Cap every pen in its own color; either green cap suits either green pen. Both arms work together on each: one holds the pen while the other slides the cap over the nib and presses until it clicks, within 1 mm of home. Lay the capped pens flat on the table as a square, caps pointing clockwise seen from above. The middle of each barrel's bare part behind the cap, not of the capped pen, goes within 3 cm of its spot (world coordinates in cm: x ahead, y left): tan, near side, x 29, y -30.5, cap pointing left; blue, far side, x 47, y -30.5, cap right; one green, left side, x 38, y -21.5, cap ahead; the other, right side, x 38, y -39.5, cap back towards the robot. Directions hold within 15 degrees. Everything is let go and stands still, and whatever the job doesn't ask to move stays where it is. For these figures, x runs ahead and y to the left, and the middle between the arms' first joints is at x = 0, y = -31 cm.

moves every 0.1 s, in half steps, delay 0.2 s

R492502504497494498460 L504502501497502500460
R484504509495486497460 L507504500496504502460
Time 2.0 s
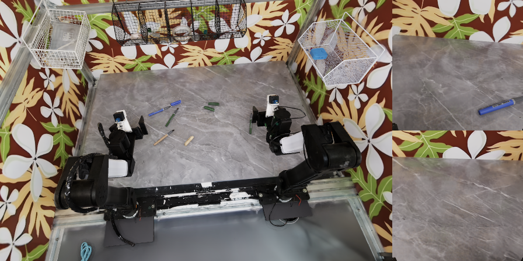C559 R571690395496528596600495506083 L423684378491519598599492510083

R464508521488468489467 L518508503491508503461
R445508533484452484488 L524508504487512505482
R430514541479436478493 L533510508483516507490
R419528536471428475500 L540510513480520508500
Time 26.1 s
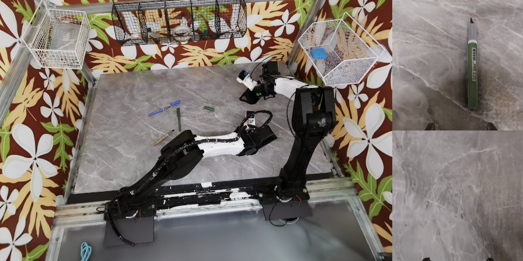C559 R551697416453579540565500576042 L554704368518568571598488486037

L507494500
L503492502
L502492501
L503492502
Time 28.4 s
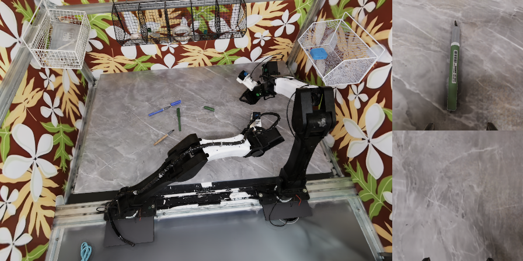C559 R551697416453579539565501576042 L559704372518565574598489486037

R525466537503508500500 L512526567497510500500
R523470533501508498500 L515528530497512500500
R523474530500508500500 L520530507498512499500
R522480525498506499500 L521526495497510498500
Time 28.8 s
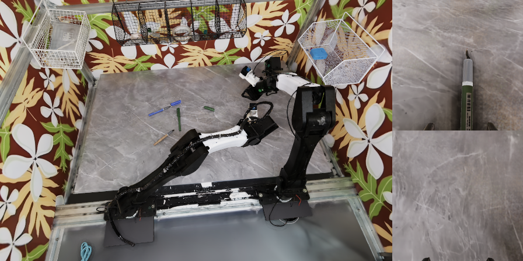C559 R554693420454579542567500574042 L557708384516565574599490487037

R521482522498506499500 L519524494498508496500
R515484518 L516522494497508498500
R511488512 L516514494498508496500
R509492509 L515508493498506496500
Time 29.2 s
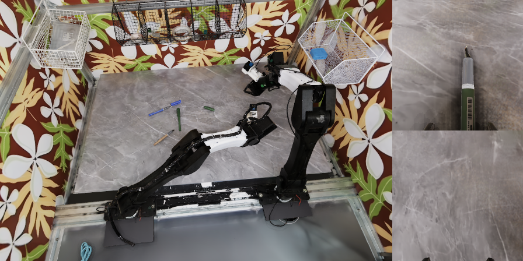C559 R557690424455579542568500573042 L558711384517566573598490486037

R507494507 L513504495498506496500
R506494509 L512506494498506499500
R505492511 L512506494498506499500
R505490511 L512504494498506499500
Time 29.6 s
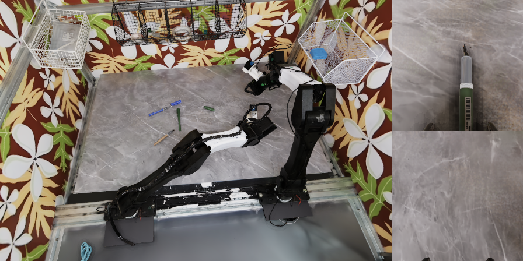C559 R557690423455579541569501573042 L559712384518566573598490485037

R504492508 L512502494500506497500
R504496505 L508500496
L504500498
hold
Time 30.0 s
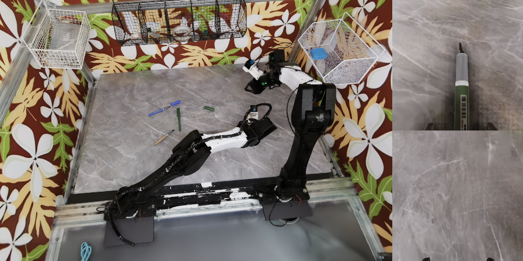C559 R557689424455579542569500572042 L560712384520565573598489483037

L494504498
L496502499
L494502498
L494502498
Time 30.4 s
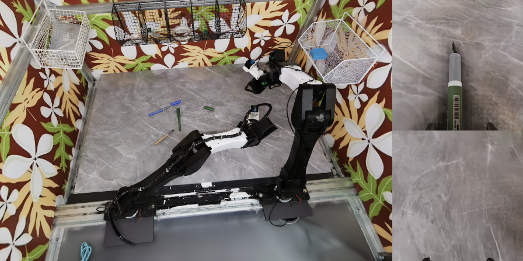C559 R557689425455579542569500572042 L561712384521565573598488482037

L494502498
L492502497
L494502498
L494502498
L494502498
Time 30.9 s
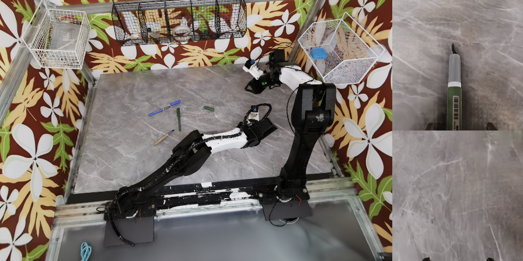C559 R557689425455579542569500572042 L561712384521565573598488482037

L494502498
L494502498
L496500499
hold
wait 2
